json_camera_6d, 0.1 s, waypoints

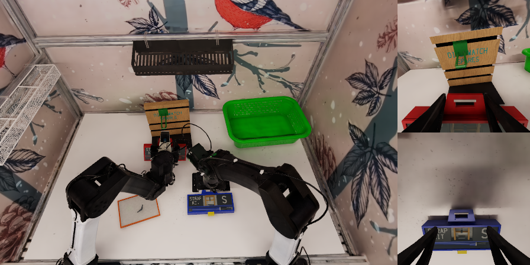R 45 210 881, 1 47 88, 100 -3 1, 82. L -139 37 946, -9 -68 73, 99 1 13, 63. Camera 876, -1 -63 -77
{"right": {"position": [0.045, 0.210, 0.881], "rotation": [-0.029, -0.881, 0.472, 1.000, -0.028, 0.009], "gripper": 0.082}, "left": {"position": [-0.139, 0.037, 0.946], "rotation": [0.098, -0.732, -0.674, 0.991, 0.009, 0.135], "gripper": 0.063}}

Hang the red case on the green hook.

{"right": {"position": [0.043, 0.209, 0.892], "rotation": [-0.005, -0.893, 0.450, 1.000, -0.012, -0.013], "gripper": 0.082}, "left": {"position": [-0.140, 0.011, 0.927], "rotation": [0.023, -0.671, -0.741, 0.994, -0.064, 0.089], "gripper": 0.022}}
